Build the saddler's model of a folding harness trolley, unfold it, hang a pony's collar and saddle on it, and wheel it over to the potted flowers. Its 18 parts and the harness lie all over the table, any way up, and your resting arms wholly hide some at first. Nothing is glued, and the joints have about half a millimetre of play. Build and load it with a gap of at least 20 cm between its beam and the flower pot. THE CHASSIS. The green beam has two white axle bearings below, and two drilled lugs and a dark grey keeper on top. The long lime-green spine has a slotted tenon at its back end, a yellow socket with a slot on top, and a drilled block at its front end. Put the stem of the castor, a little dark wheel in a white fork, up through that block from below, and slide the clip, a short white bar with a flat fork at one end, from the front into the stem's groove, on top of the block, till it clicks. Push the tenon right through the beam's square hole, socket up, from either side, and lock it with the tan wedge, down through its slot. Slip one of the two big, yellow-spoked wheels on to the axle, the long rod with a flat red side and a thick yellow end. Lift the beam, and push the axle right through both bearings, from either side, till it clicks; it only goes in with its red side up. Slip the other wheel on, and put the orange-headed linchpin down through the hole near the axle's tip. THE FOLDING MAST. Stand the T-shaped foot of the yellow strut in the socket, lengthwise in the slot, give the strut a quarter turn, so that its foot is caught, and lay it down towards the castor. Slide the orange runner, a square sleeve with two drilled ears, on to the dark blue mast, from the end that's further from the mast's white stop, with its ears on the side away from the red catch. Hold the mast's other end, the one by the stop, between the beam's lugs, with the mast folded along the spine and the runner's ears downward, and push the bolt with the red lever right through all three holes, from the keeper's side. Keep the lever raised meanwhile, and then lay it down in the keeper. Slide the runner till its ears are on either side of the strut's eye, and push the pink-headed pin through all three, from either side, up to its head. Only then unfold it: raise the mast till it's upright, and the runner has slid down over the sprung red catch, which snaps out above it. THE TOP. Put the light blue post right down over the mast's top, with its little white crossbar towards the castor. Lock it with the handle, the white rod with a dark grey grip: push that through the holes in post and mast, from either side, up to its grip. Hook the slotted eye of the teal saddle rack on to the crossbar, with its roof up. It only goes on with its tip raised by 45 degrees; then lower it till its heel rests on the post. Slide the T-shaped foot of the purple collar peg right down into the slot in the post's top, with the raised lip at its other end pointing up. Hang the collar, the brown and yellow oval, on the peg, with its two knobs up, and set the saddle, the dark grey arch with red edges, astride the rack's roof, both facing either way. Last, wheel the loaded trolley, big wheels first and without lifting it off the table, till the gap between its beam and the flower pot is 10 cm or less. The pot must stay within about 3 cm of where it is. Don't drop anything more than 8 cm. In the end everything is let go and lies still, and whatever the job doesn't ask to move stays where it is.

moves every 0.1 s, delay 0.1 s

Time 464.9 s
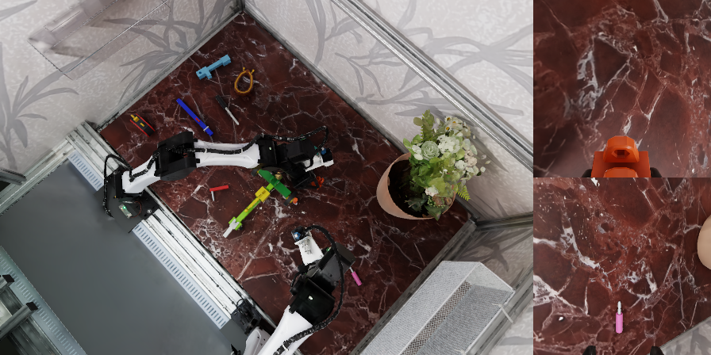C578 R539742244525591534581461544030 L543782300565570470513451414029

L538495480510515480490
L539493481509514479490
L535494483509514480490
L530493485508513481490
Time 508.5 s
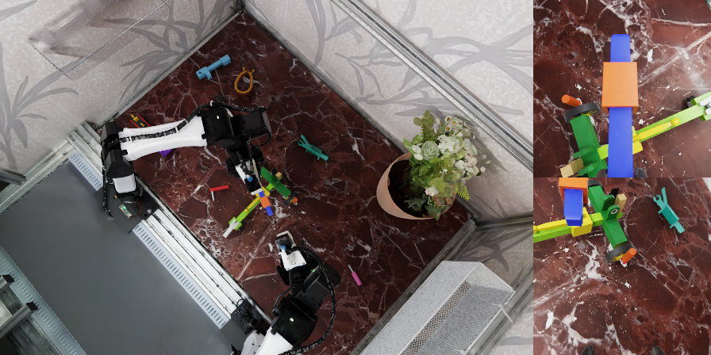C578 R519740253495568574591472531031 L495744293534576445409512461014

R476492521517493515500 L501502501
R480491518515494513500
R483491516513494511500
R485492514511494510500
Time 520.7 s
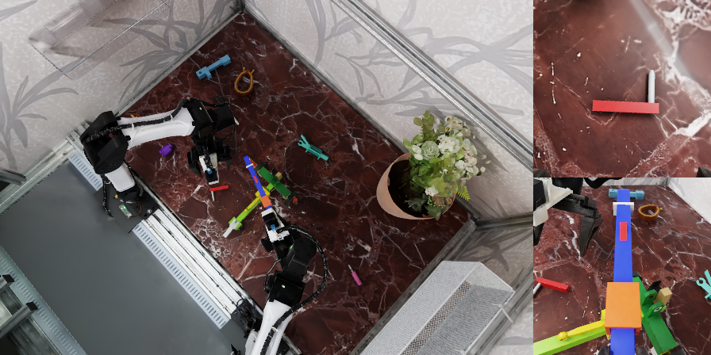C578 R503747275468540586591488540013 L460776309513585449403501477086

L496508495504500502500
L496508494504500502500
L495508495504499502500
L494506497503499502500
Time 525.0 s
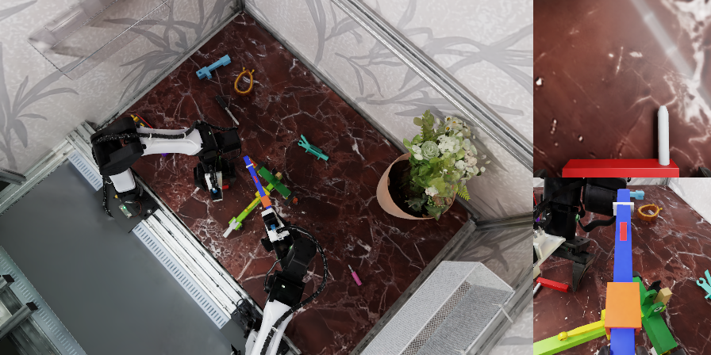C578 R503747275468540586591488540014 L461792300508588453402500482077

L500500500500500500460
L500500500500500500460
L500499500500500500460
L500499500500500500460
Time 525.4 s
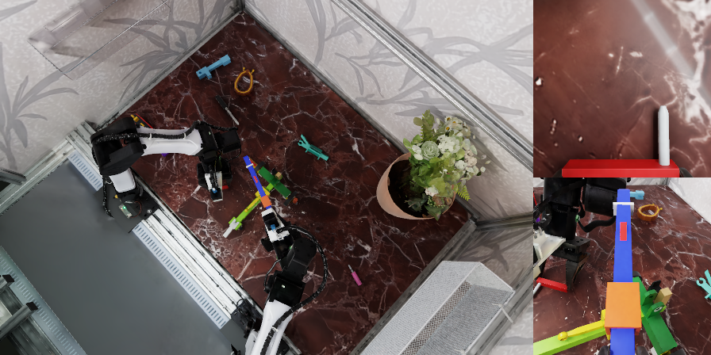C578 R503747275468540586591488540014 L461792300509588453402500482061

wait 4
R500498500496502502490 L500496500
R500496500493505504490 L500493500
R498493500488509507490 L500489500
R498489502485513509490 L500486500
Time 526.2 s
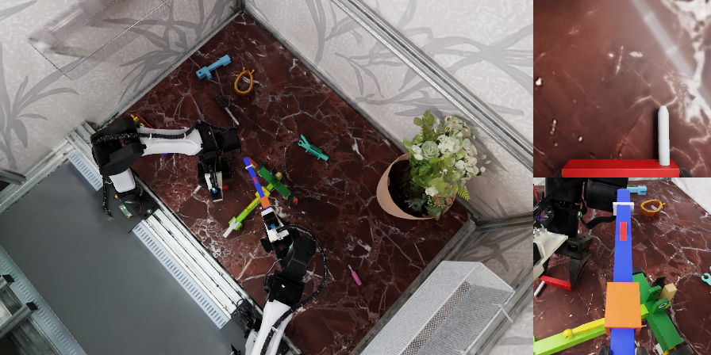C578 R502747275468543585592492539014 L461792300508588452402499482061

R497490501483516509490 L501482500
R497493499481519509490 L503480501
R496498497482522510490 L503482501
R496500496484525511490 L503486501
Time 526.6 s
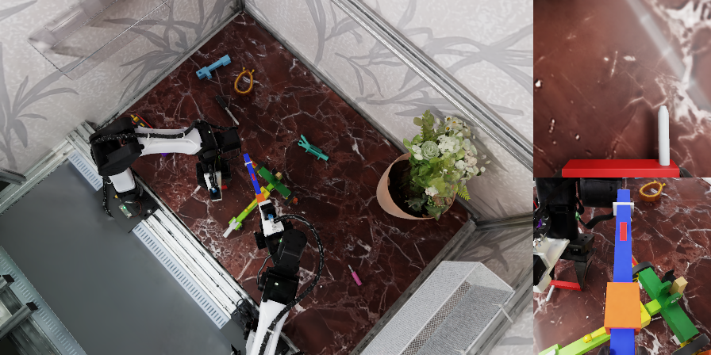C578 R498744276472552581595505530014 L461789300507587452402498482061

R496501496489528510490 L501486506504499495490
R495497497495531507490 L500483512508498492490
R496494499499534503490 L500478521513497487490
R498497499501536500490 L499478528516496484490
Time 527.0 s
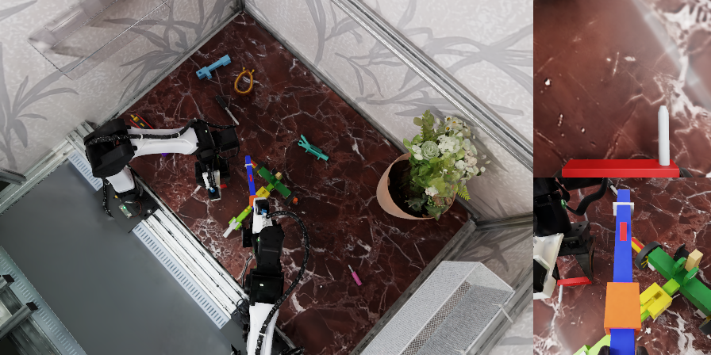C578 R491746275482560578598516510014 L460786301510589455402502481061

R503501500501537497490 L504480535518495482490
R507501501501538494490 L508482537519495480490
R509501501501538492490 L515483536519495479490
R509502501500538490490 L519483534519495478490
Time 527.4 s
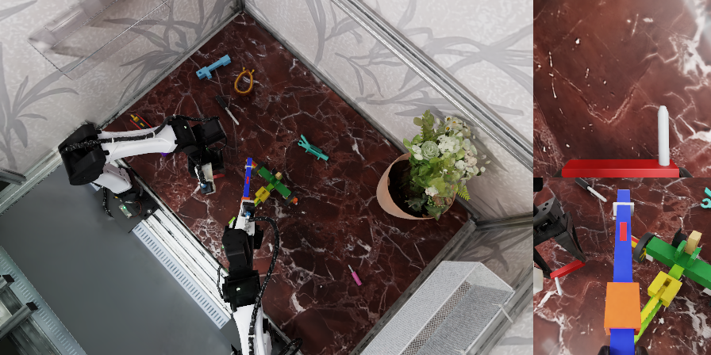C578 R484748274502563578598514486014 L459780309527591470405520477061

R508497501501538489490 L525482532519494476490
R508494500502538489490 L528480531519493475490
R507497498502537489490 L533478529517491473490
R507501495502536489490 L537476527516490472490
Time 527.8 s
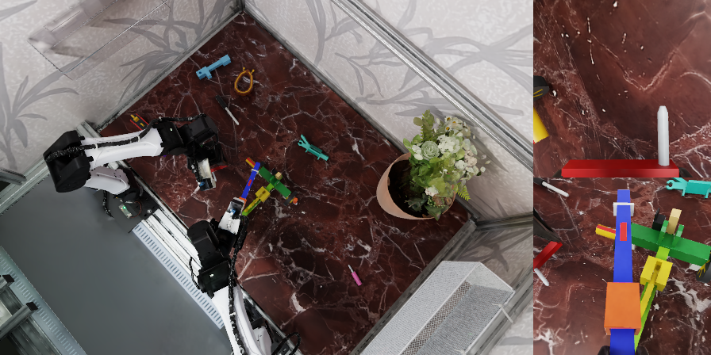C578 R479752275528565570591505460014 L463778315544588485412540477061

R509504493503531491490 L541475524515489471490
R512505492505527493490 L544473521514488470490
R516503492506520494490 L547470518513488468490
R515500495506513494490 L549466515512487467490
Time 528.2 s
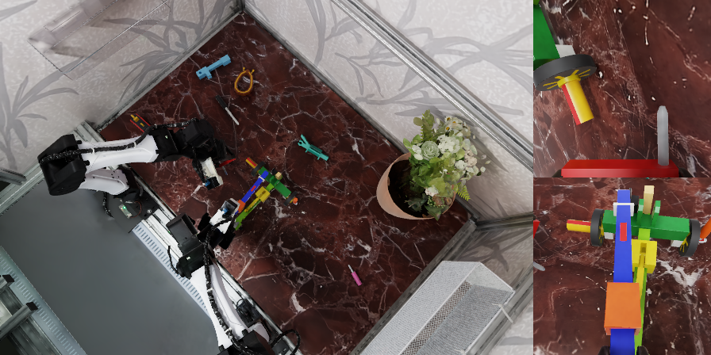C578 R477758274546566560579501439014 L470777320562579499424559475061

R513500498506508494490 L552464512510486465490
R513503498504506492490 L553464509509486465490
R513503497503505491490 L550466505507486466490
R513500497502505491490 L545465504506486468490
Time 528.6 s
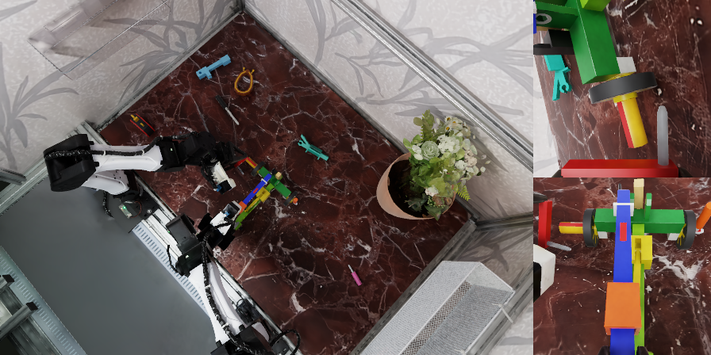C578 R477760274547565559575505434014 L482775319577563510441577474061

R514498497501505491490 L539462504505488470490
R514496496501504490490 L532463504504489472490
R514496496501504490490 L526465504503490475490
R514496496501504490490 L521469503502491478490
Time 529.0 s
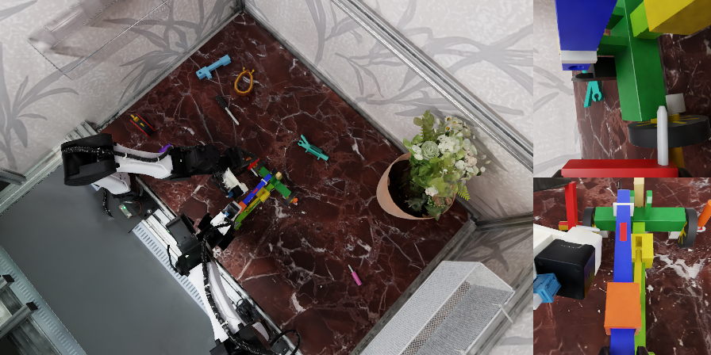C578 R476761274548565560575506434014 L491773317586548518457586473061

R514496496501504490490 L518471503501493482490
R513495497501504492490 L516473501501495485490
R512495497501503493490 L515474498501497487490
R510495497501503494490 L516474497501498488490
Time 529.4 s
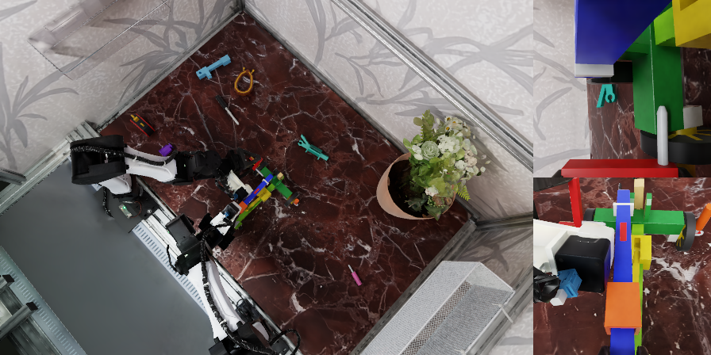C578 R477761274550563559574504433014 L494772316588542523465589472061

R508496498501502495490 L516474497501498489490
R506497499501502497490 L516474499500498489490
L515474499500499489490
R495501504500499504490 L515475499500500489490
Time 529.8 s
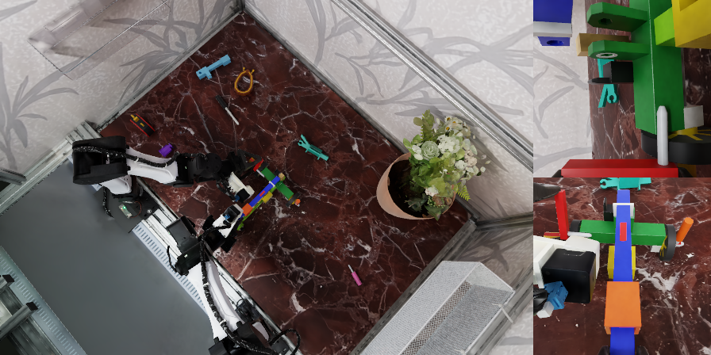C578 R481759272557558558572497431013 L494772316588541524466590473061

R494502504500498504490 L514475498500500489490
R494501504500498504490 L514475498500500489490
R494502503500498504490 L514475498500500489490
R495502502499498503490 L514475498499500489490
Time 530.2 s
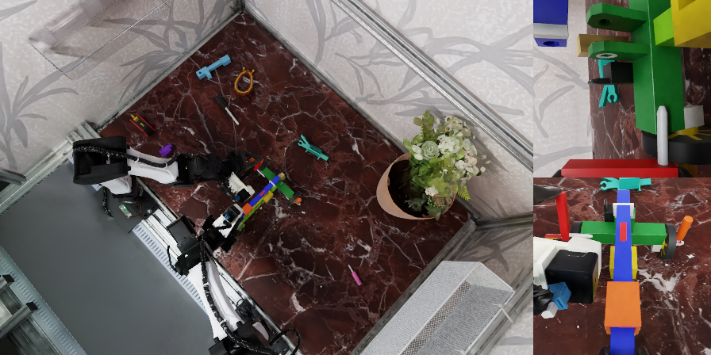C578 R481759273557558558572499431013 L495772316588541525466590473061

R496501502499499503490 L512475499500501489490
R498501501 L510476499500501490490
L507479500500501491490
R498499501 L503488500500500495490
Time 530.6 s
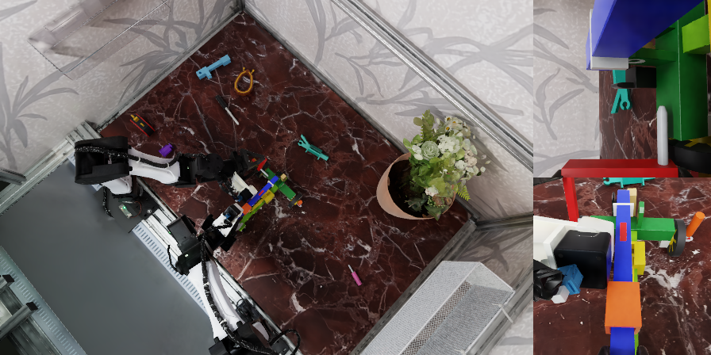C578 R480760273555560558572500431013 L498767315591535524472592472061

R497498501 L497500501
R498498501 L494507502501499503490
R499498501 L494508503501499504490
R500498501 L494508503501499504490
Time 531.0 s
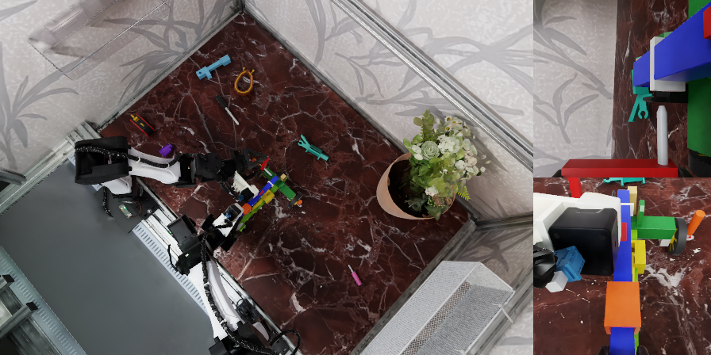C578 R480760273555561558573500431014 L499763314593529523477593472061

R500498501 L494508502501499504490
L494509502501499504490
L495509502501499504490
L497507502501499503490
L499503501
